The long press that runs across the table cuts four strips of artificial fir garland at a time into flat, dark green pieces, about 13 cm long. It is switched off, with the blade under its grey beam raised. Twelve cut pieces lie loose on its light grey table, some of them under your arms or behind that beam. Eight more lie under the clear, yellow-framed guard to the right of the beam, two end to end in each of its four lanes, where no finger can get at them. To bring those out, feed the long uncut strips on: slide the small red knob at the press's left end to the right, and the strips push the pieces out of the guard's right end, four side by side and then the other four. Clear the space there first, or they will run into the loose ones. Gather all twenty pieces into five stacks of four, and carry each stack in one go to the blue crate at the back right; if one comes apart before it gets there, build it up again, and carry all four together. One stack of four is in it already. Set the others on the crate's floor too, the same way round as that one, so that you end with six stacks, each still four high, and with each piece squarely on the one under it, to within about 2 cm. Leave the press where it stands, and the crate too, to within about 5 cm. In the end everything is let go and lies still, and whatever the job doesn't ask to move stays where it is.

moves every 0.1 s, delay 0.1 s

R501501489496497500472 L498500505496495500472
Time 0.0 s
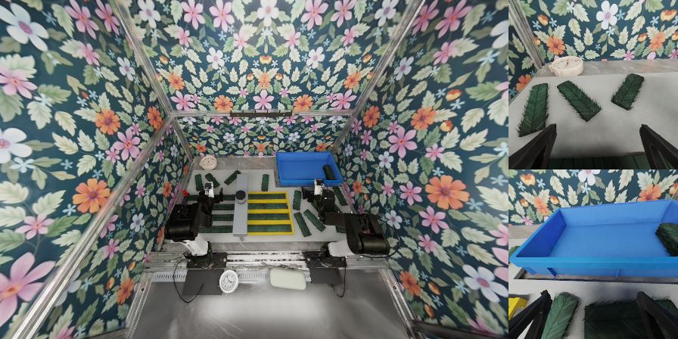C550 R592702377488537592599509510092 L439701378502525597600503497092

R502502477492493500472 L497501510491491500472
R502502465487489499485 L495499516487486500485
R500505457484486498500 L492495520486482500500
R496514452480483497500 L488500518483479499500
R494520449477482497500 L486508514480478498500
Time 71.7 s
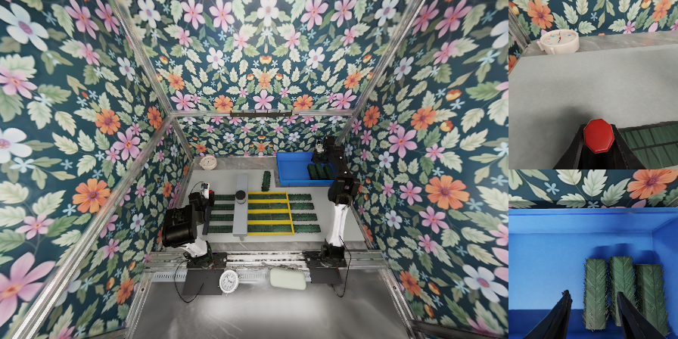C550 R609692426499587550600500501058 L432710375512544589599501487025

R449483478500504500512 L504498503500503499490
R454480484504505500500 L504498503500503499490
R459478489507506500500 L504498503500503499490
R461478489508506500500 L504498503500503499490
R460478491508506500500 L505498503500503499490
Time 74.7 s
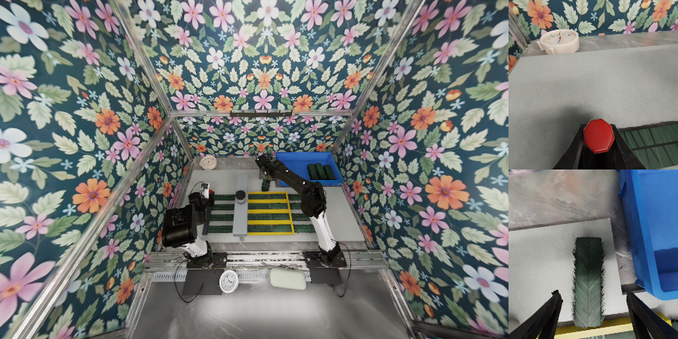C550 R526698398506587549599500488069 L432710375512544589599501487025

R494495497502502499500 L505498503500503499490
R497494499502502499500 L504498503500503499490
R499494500502502498500 L504498503500503499490
R499494500502502498500 L505498503500503499490
R499494500502502498500 L505498503500503499490
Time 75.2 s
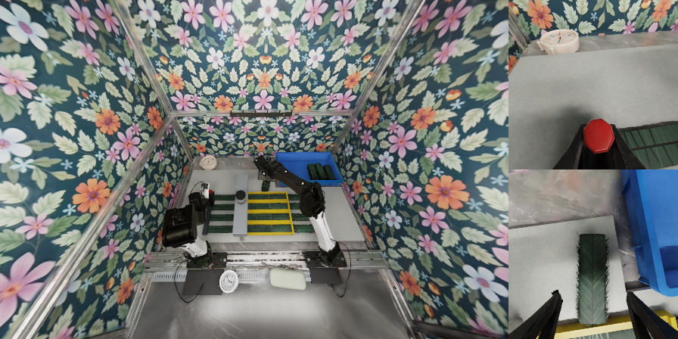C550 R525699397506587549599500488069 L432710375512544589599501487025

R499495500502502498500 L504498503500503499490
R499495500 L504498503500503499490
R499497499 L505498503500503499490
L505498503500503499490
L504498503500503499490
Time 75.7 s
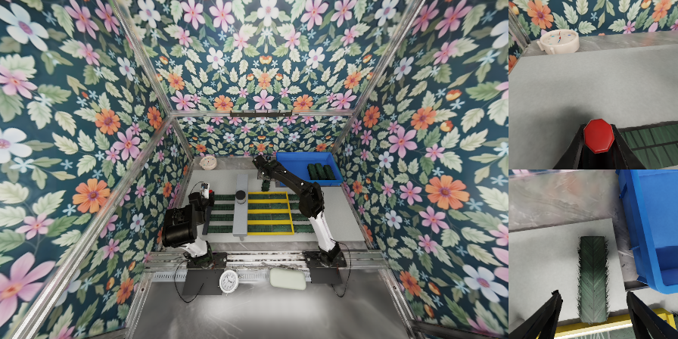C550 R524697397509586550599498486069 L432710375512544589599501487025

L504498503500503499490
L505498503500503499490
L505498503500503499490
L504498503500503499490
R499509508 L504498503500503499490
R500518514500499501500 L505498503500503499490
R500529517 L505498503500503499490
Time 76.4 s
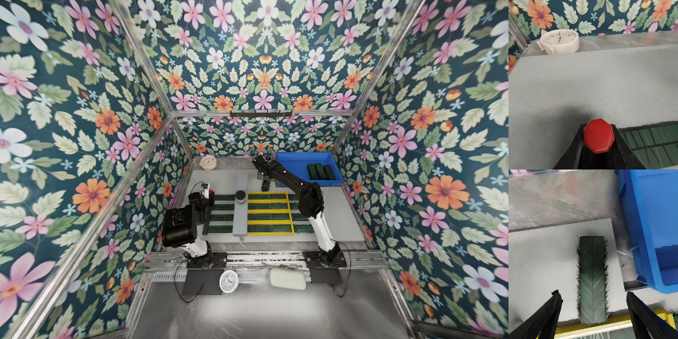C550 R524699398509586550599498486069 L432710375512544589599501487025

R500536517 L504498503500503499490
R502538513 L504498503500503499490
R502540508 L504498503500503499490
R501534505 L504498503500503499490
R499528504501498502500 L505498503500503499490
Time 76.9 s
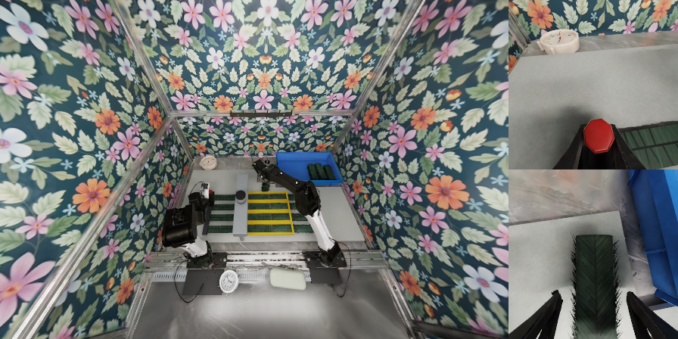C550 R524713401510586550599497486069 L432710375512544589599501487025

R498519505501498502500 L505498503500503499490
R499515504 L505498503500503499490
R499514503 L504498503500503499490
R501516501 L504498503500503499490
R502517500 L505498503500503499490
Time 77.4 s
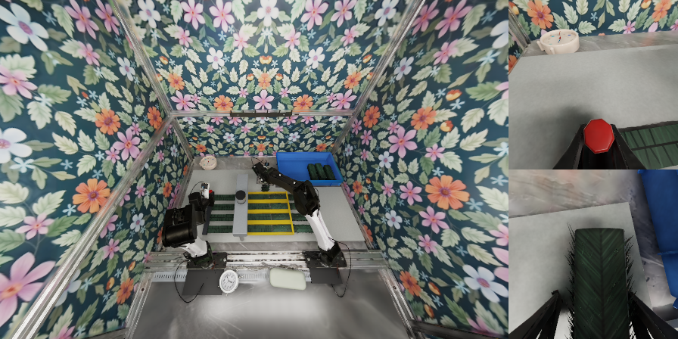C550 R523717402509585552599498486069 L432710375512544589599501487025

R502516500 L505498503500503499490
R502514500498498501479 L504498503500503499490
R503514498498498500479 L504498503500503499490
R504513497497499500464 L505498503500503499490
R505513496497499499475 L505498503500503499490
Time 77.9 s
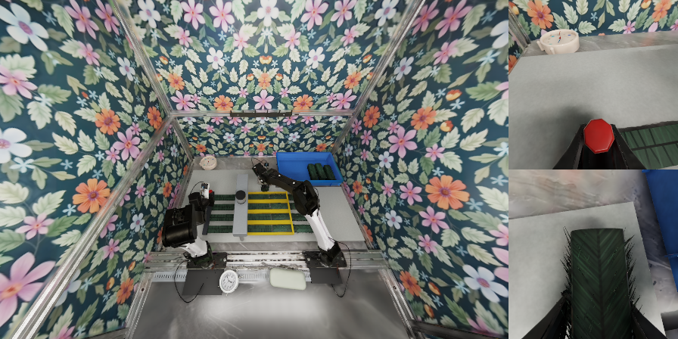C550 R522718403507584553599500486039 L432710375512544589599501487025

R506511495496499499485 L505498503500503499490
R506508495496499499486 L504498503500503499490
R505490495496499499486 L504498503500503499490
R506471495496499499490 L505498503500503499490
R510451498497498499490 L505498503500503499490
R514434503 L504498503500503499490
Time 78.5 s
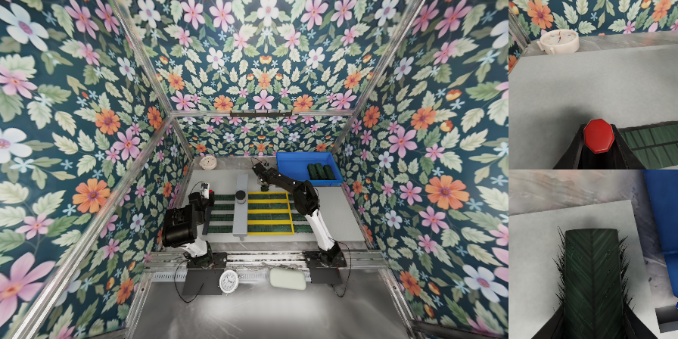C550 R523714402509586550599498487039 L432710375512544589599501487025

R525432507 L504498503500503499490
R535433508500498501490 L505498503500503499490
R529449503 L505498503500503499490
R517460500501497502490 L505498503500503499490
R504467497502497503490 L504498503500503499490
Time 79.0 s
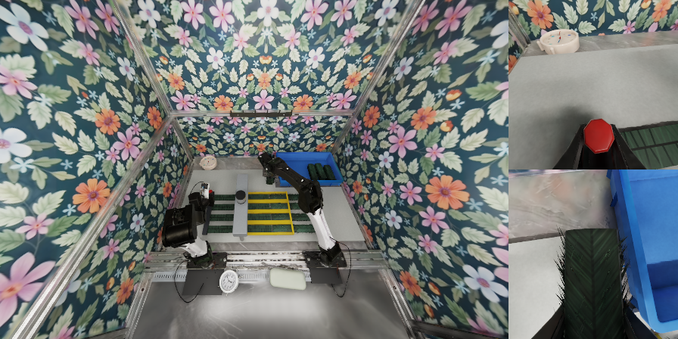C550 R534701406511587548599496485039 L432710375512544589599501486025

R496471496503496503490 L504498503500503499490
R495471497504497504490 L505498503500503499490
R495470499505497504490 L505498503500503499490
R495472500505498504490 L505498503500503499490
R497479500504499503490 L504498503500503499490
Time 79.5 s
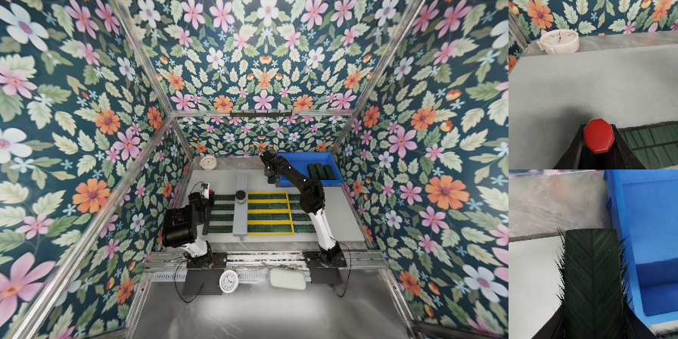C550 R533696405508587549599497488039 L432710375512544589599501486025

R498490501 L504498503500503499490
L505498503500503499490
R499505501 L505498503500503499490
R500505501 L504498503500503499490
R500505501 L504498503500503499490
R500505501 L505498503500503499490
R500505501 L505498503500503499490
R500505501 L505498503500503499490
R500505500 L504498503500503499490
R500505500 L504498503500503499490
R500505500 L505498503500503499490
R512505504 L505498503500503499490
R523505508499499499490 L505498503500503499490
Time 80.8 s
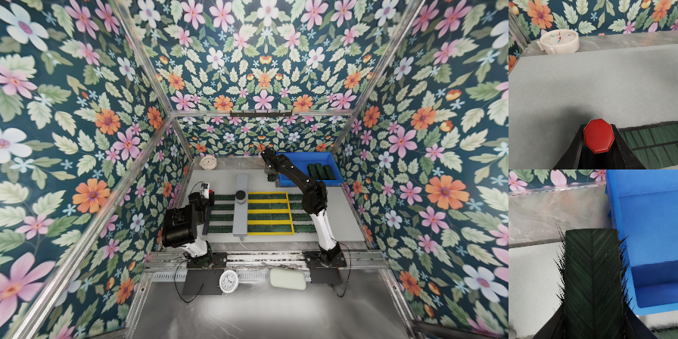C550 R533693405506586551599500489039 L432710375512544589599501486025

R535505511499498499490 L504498503500503499490
R546500514 L504498503500503499490
R549491516502498501490 L505498503500503499490
R545481516504496502490 L505498503500503499490
R540477515505495503490 L505498503500503499490
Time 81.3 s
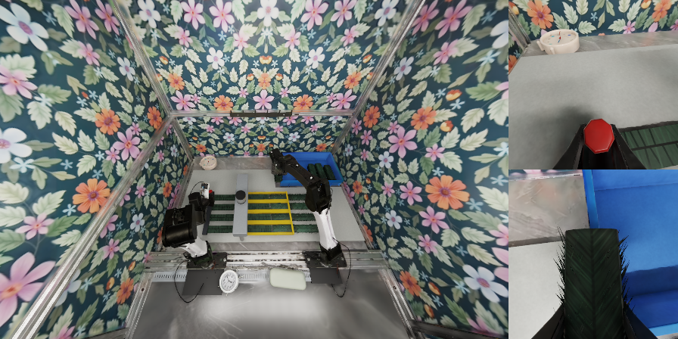C550 R549699410508588546599496489039 L432710375512544589599501486025

R538478514505494503490 L504498503500503499490
R539483513504494502490 L504498503500503499490
R540487512503495501490 L505498503500503499490
R541487512503495501490 L505498503500503499490
R540486512503495501490 L505498503500503499490
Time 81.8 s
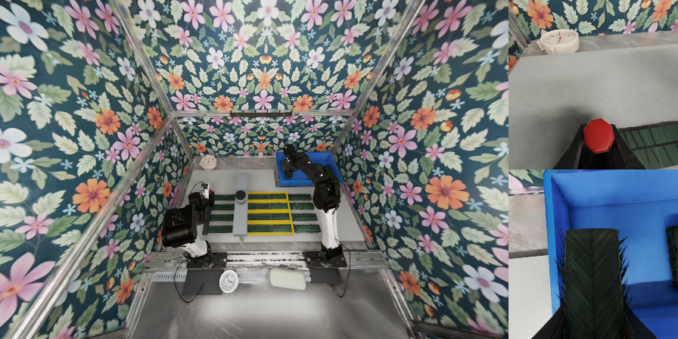C550 R565697416505588548600498493039 L432710375512544589599501486025

R540486512503495501490 L504498503500503499490
R540487512503495501490 L504498503500503499490
R540487513503494501490 L505498503500503499490
R540487515503494501490 L505498503500503499490
R540488517503494501490 L505498503500503499490
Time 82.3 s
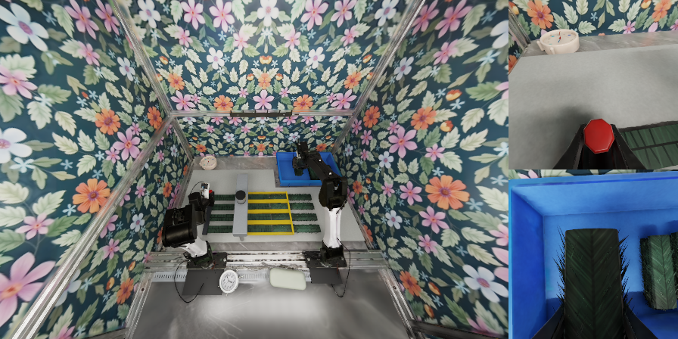C550 R582695421503587549600499496039 L432710375512544589599501486025

R539496516501495501490 L504498503500503499490
R535511511498495501490 L504498503500503499490
R531523507496495501490 L505498503500503499490
R518536502496495501490 L505498503500503499490
R508542501498496501490 L504498503500503499490
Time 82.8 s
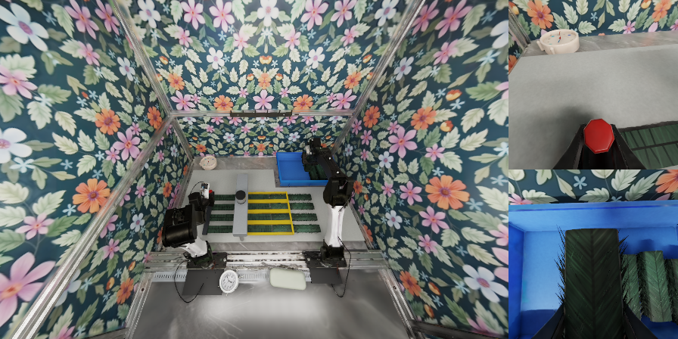C550 R597696426502586551600499498039 L432710375512544589599501486025

R501547501499497501490 L504498503500503499490
R500546502 L505498503500503499490
R500531505502499501490 L505498503500503499490
R500527506503499501490 L504498503500503499490
R500526505503499501490 L505498503500503499490
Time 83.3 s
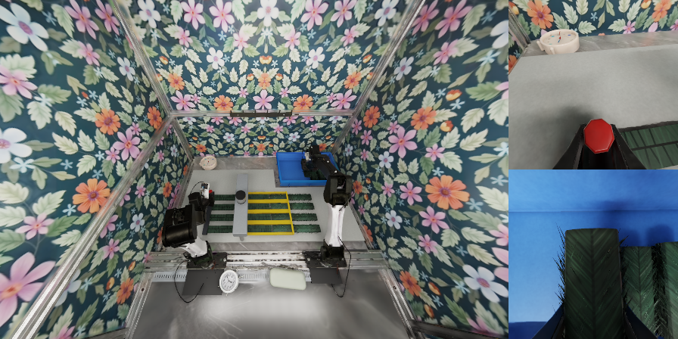C550 R598710426501587550600499500039 L432710375512544589599501486025

R500527503 L505498503500503499490
R500526502 L505498503500503499490
R499524501 L504498503500503499490
R499521501 L504498503500503499490
R499520500 L505498503500503499490
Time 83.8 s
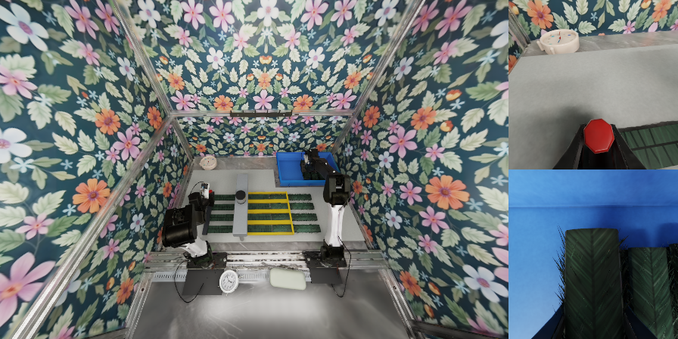C550 R598716426501586551600499500039 L432710375512544589599501486025

R499520499 L505498503500503499490
R499519498 L505498503500503499490
R499518497 L504498503500503499490
R499516497 L504498503500503499490
R499515497 L505498503500503499490
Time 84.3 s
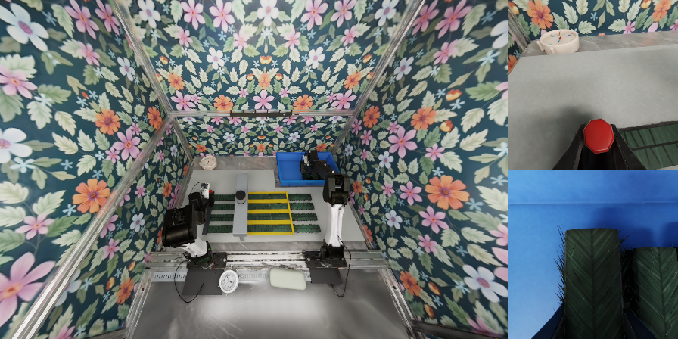C550 R598718427501585552600499500039 L432710375512544589599501486025

R499516497 L505498503500503499490
R499516496 L505498503500503499490
R499516496497499501490 L505498503500503499490
R499515495497499501514 L504498503500503499490
R499514496498499501509 L504498503500503499490
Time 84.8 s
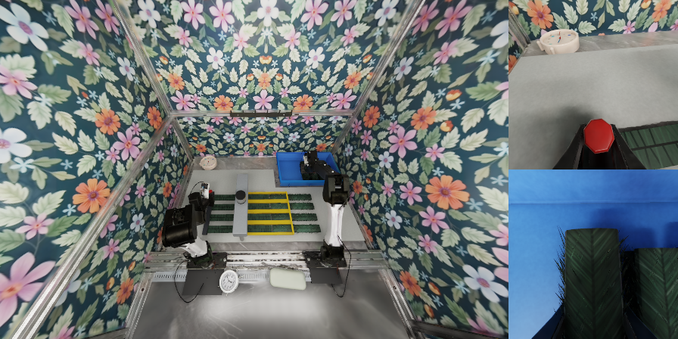C550 R598719427501585552600499500041 L432710375512544589599501486025

R499513496498499501506 L505498503500503499490
R499512496 L505498503500503499490
R499512495497499501500 L504498503500503499490
R500510496 L504498503500503499490
R500507497 L505498503500503499490
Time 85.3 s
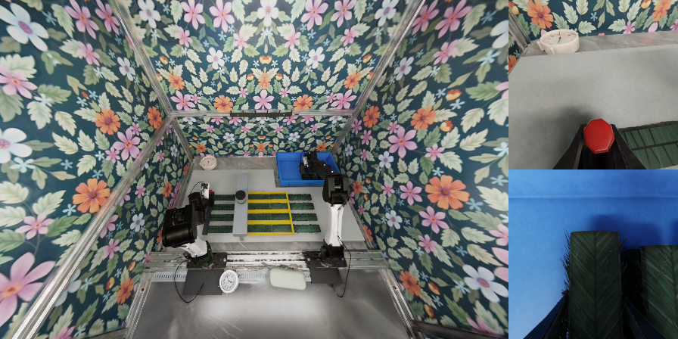C550 R597721427500586551600500501048 L432710375512544589599501486025

R501503498 L505498503500503499490
L505498503500503499490
L505498503500503499490
L504498503500503499490
L504498503500503499490
L505498503500503499490
L505498503500503499490
L504498503500503499490
R500481499 L504498503500503499490
R500462499 L505498503500503499490
R499441497500499500500 L505498503500503499490
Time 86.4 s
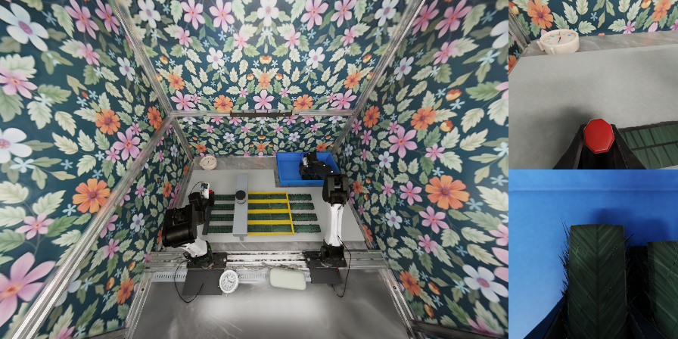C550 R597722425499588548600500501048 L432710375512544589599501486025

R499422498503498500500 L505498503500503499490
R498424485504493500500 L504498503500503499490
R496429471505488500500 L504498503500503499490
R496445460505483500500 L505498503500503499490
R497461456504481500500 L505498503500503499490
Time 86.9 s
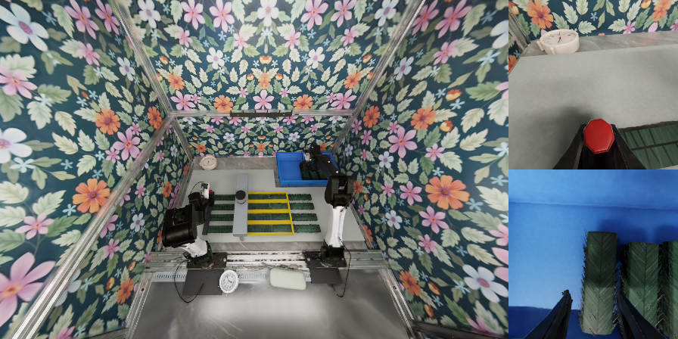C550 R595704418494588547599501511048 L432710375512544589599501486025

R496474457504479500515 L505498503500503499490
R494480459505478501515 L504498503500503499490
R493478461507478501508 L504498503500503499490
R492474463509477501500 L505498503500503499490
R492472465510477501500 L505498503500503499490
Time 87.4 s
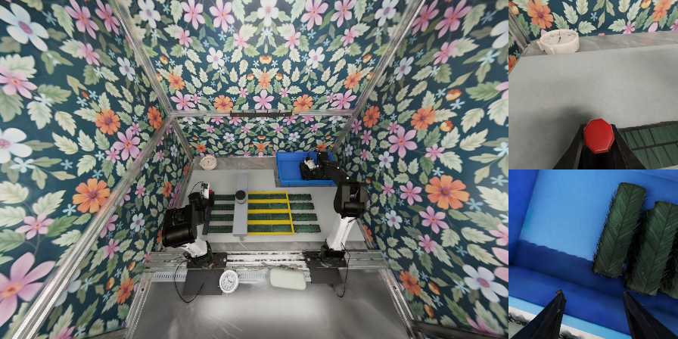C550 R594703398481590540593505535062 L432710375512544589599501486025

R492473464509477501500 L505498503500503499490
R492476463508477501500 L504498503500503499490
R492480460507476501500 L504498503500503499490
R491482456506476501500 L505498503500503499490
R491484454505476501500 L505498503500503499490
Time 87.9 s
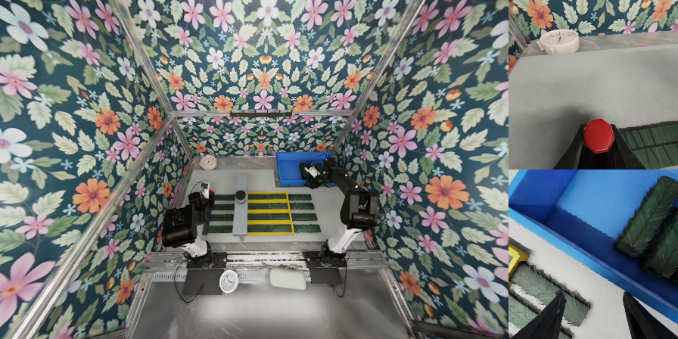C550 R593700383469587537580504559062 L432710375512544589599501486025

R490484453505476501500 L505498503500503499490
R490485453505476501500 L504498503500503499490
R490486451504476501500 L505498503500503499490
R490487450503476501500 L505498503500503499490
R490488449503476502500 L505498503500503499490
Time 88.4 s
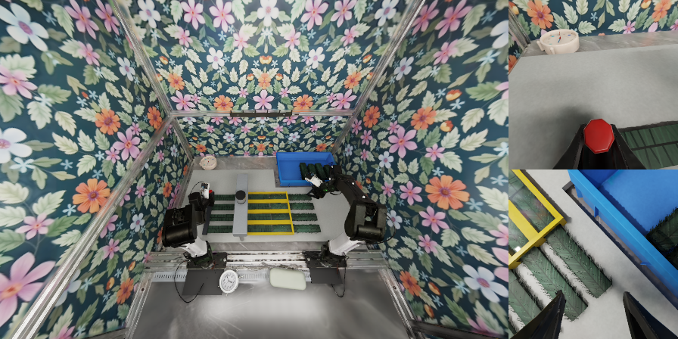C550 R590698364458587528559502581062 L432710375512544589599501486025

R489489448502476502500 L504498503500503499490
R489490446502477502500 L504499503500503499490
R489490446501477502500 L505498503500503499490
R489491445501477502500 L505498503500503499490
R489492445501476503500 L504498503500503499490
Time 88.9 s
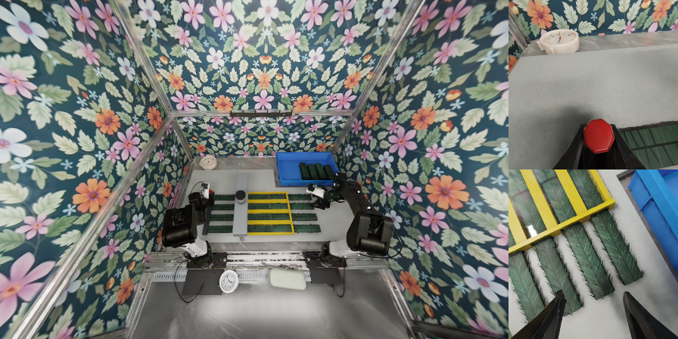C550 R589697348453586518537501593062 L432710375512544589599501486025

R489496444500477503500 L505498503500503499490
R489498445500477503500 L505498503500503499490
R490497458500483503500 L505498503500503499490
R491500464500486503500 L504498503500503499490
R492503469499488502500 L504498503500503499490
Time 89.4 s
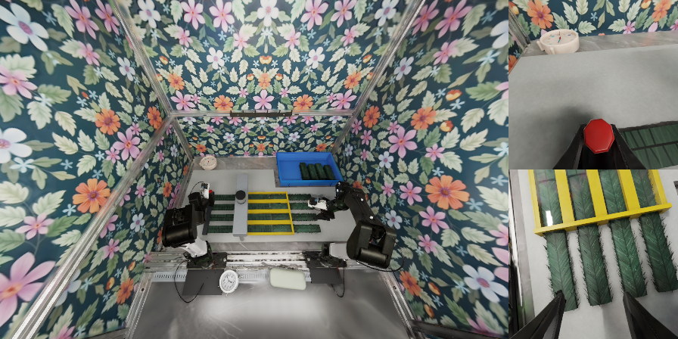C550 R587699333449586507513500599062 L432710375512544589599501486025

R492506469499489502500 L505498503500503499490
R494504474499491502500 L505498503500503499490
R495503478499493501500 L505498503500503499490
R496502481499495501500 L504498503500503499490
R497502482499496501500 L504498503500503499490
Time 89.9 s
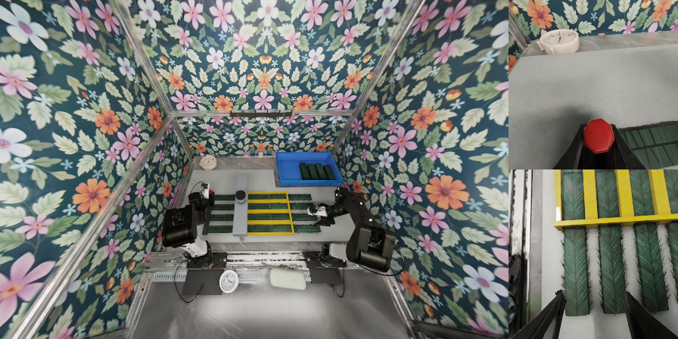C550 R585703326447585501502501600062 L432710375512544589599501486025

R497502484499497500500 L505498503500503499490
R498502485499497500500 L505498503500503499490
R498502486499497500500 L505498503500503499490
R499502487 L505498503500503499490
R499500489 L504498503500503499490
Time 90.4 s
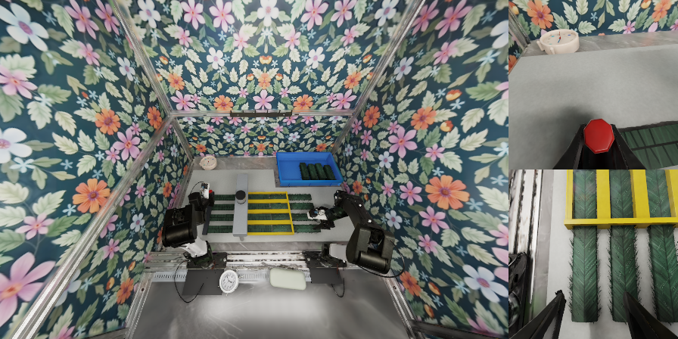C550 R585705322446584498498502600062 L432710375512544589599501486025

R500498492 L504498503500503499490
R500496494 L505498503500503499490
R500496494 L505498503500503499490
R500497494 L505498503500503499490
R500497494 L504498503500503499490
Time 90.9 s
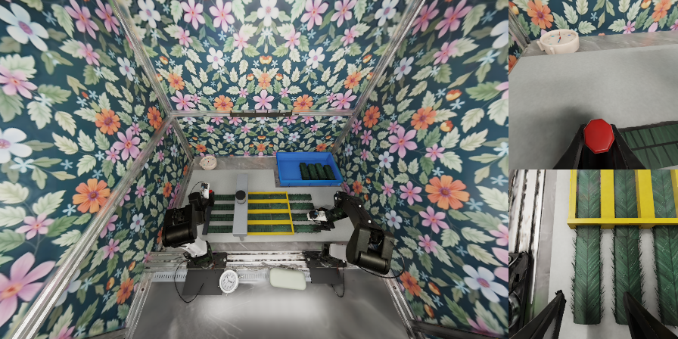C550 R585705322446584498497500600062 L432710375512544589599501486025

R500497494 L504498503500503499490
R499498494 L505498503500503499490
R499499495 L505498503500503499490
R499499496 L505498503500503499490
R499500497 L505498503500503499490
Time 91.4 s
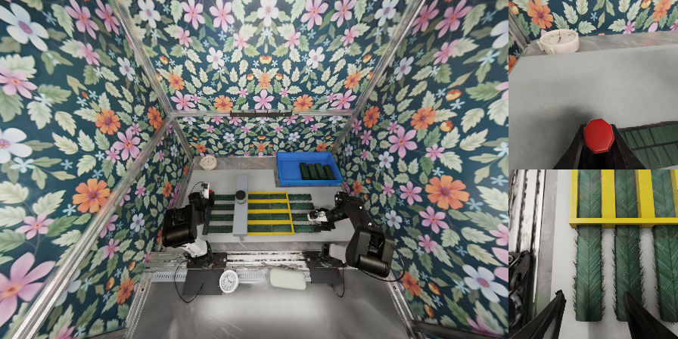C550 R585705321447585498498501600062 L432710375512544589599501486025

L504498503500503499490
L504498503500503499490
L505498503500503499490
L505498503500503499490
R494508499 L505498503500503499490
R487517498 L504498503500503499490
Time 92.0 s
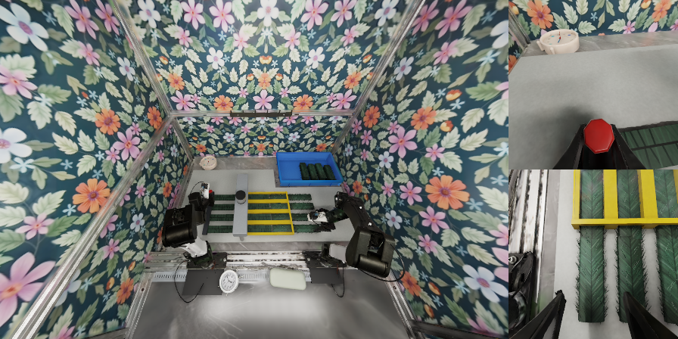C550 R584705320447584497498502600062 L432710375512544589599501486025

R485525499 L504498503500503499490
R485528504503500499500 L505498503500503499490
R492525510505502499500 L505498503500503499490
R496521513506502500500 L505498503500503499490
R499515515506502500500 L505498503500503499490
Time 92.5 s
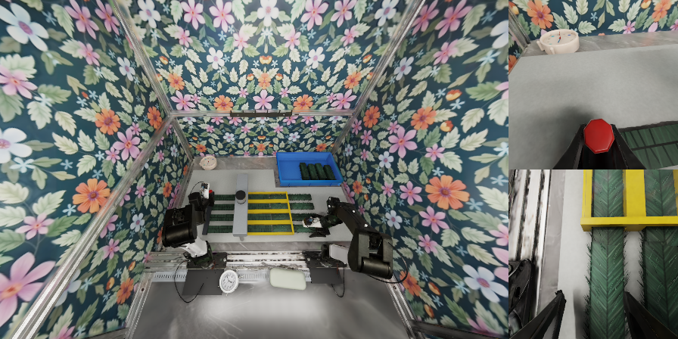C550 R580715315448585493496505600062 L432710375512544589599501486025

R499512514505501501500 L504498503500503499490
R498509512504501501500 L504498503500503499490
R497508510503501501500 L505498503500503499490
R497506509 L505498503500503499490
R498506508 L505498503500503499490
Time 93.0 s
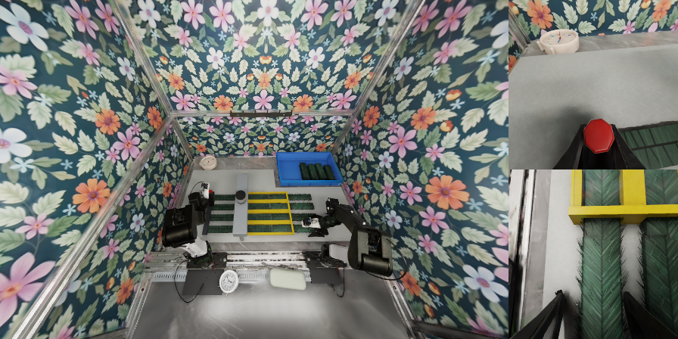C550 R580718317448585496497503600062 L432710375512544589599501486025

R498506507502500501486 L505498503500503499490
R498506506501500500486 L504498503500503499490
R499505503500500500468 L504498503500503499490
R499505501499500500476 L505498503500503499490
R499504501499500500487 L505498503500503499490
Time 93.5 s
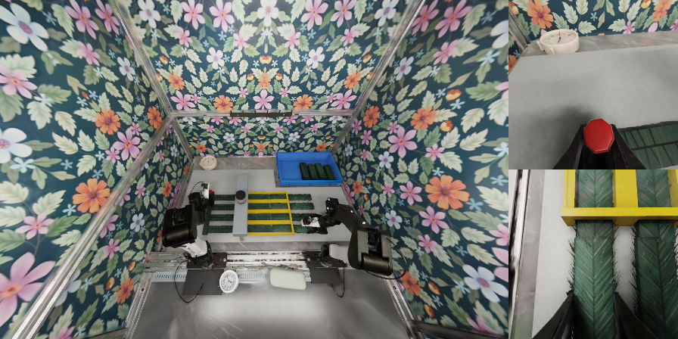C550 R579718319447585498498501600038 L432710375512544589599501486025

R499502501499500499487 L505498503500503499490
R502488500499500499487 L504498503500503499490
R503473500 L504498503500503499490
R510462500 L505498503500503499490
R516456502 L505498503500503499490
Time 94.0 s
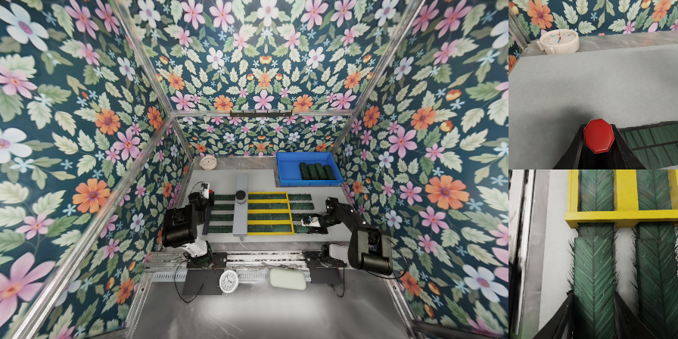C550 R580714319447585497498502600038 L432710375512544589599501486025

R513469498 L505498503500503499490
R505482493 L504498503500503499490
R499491492499497501490 L504498503500503499490
R499492496 L505498503500503499490
R500493500 L505498503500503499490
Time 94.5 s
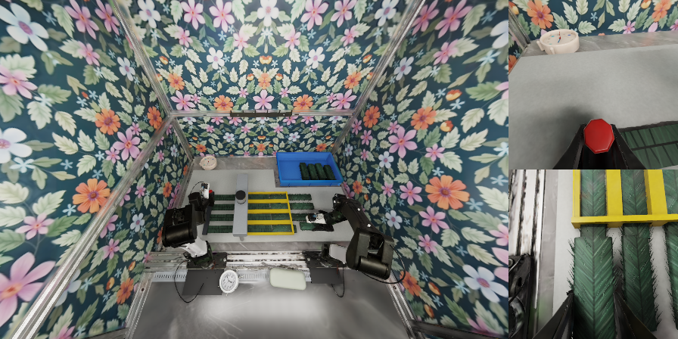C550 R583708318447585497499503600038 L432710375512544589599501486025

R500493501 L505498503500503499490
R500494502 L505498503500503499490
R500495503 L504498503500503499490
R500497502 L504498503500503499490
R500498502 L505498503500503499490
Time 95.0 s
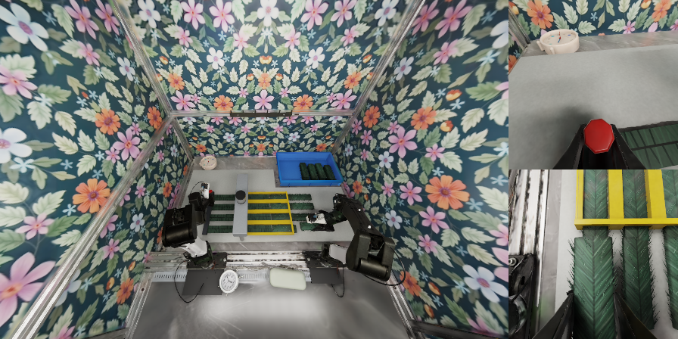C550 R583706318447585497497502600038 L432710375512544589599501486025

L505498503500503499490
L505498503500503499490
L504498503500503499490
L504498503500503499490
R499503510 L505498503500503499490
R498506520 L505498503500503499490
R498510532 L505498503500503499490
R498513540 L505498503500503499490
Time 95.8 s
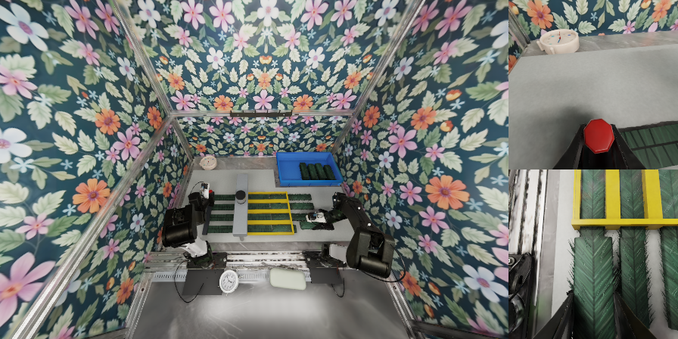C550 R583707322447585495496503600038 L432710375512544589599501486025

R498515542502503500490 L504498503500503499490
R497515542503504500490 L504498503500503499490
R497516533503503501490 L505498503500503499490
R497518525503503501490 L505498503500503499490
R498514516503502501490 L505498503500503499490
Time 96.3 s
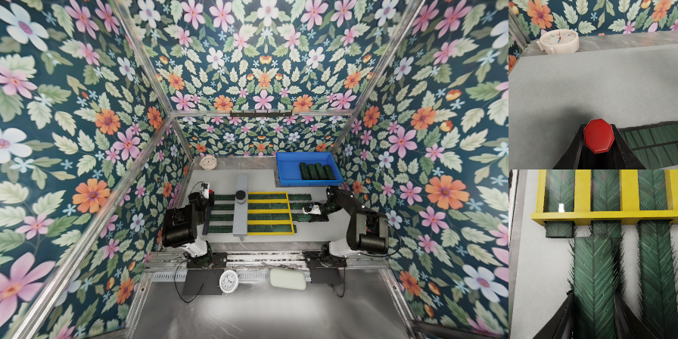C550 R583712333448585496498504600038 L432710375512544589599501486025

R497509510 L504498503500503499490
R497506505501501501527 L504498503500503499490
R497506503500501501527 L505498503500503499490
R496506502500501502519 L505498503500503499490
R496506501 L505498503500503499490
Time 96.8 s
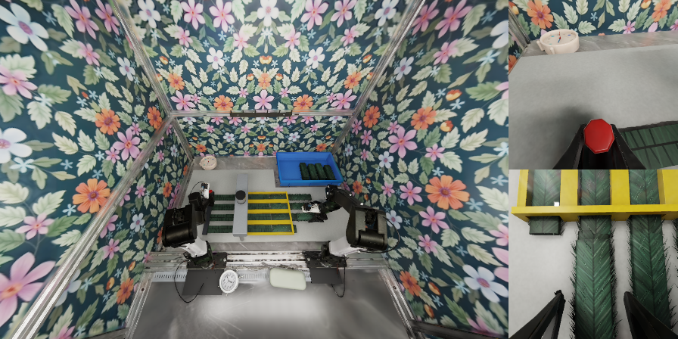C550 R583714336448586499498501600063 L432710375512544589599501486025

R490509500 L505498503500503499490
R485510499 L504498503500503499490
R487510500 L504498503500503499490
R494510502 L505498503500503499490
R499509503 L505498503500503499490
